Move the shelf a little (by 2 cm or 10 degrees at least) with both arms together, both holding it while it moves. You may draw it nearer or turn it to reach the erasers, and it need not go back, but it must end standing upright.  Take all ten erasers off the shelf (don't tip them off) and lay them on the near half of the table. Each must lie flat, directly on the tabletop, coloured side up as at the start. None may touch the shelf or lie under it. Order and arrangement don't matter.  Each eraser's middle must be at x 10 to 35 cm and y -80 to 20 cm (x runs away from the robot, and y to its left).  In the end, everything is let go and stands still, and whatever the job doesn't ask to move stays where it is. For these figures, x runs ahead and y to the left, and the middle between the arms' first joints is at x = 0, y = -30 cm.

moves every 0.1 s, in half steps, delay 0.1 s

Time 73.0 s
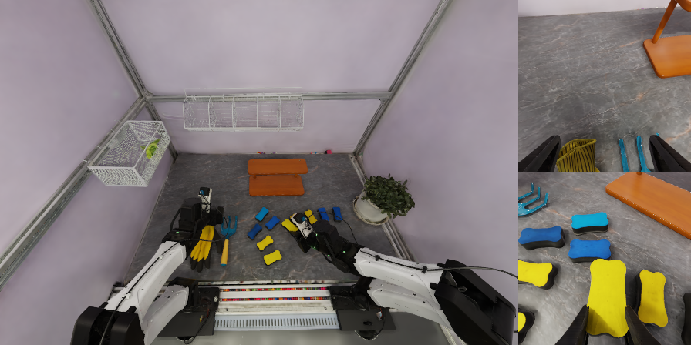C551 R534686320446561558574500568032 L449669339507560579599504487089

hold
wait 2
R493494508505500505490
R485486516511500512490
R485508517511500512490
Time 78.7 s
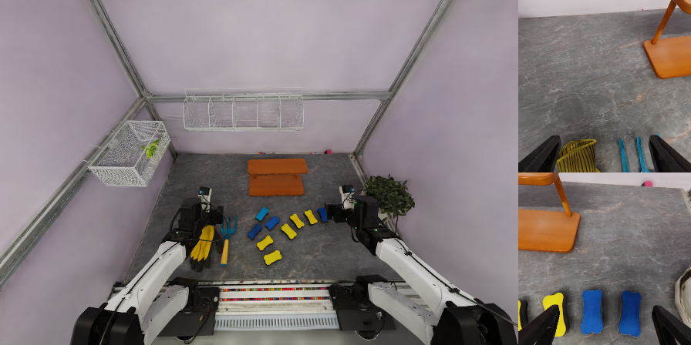C551 R582672343493561579600501508089 L449668339508560580599504487089

done
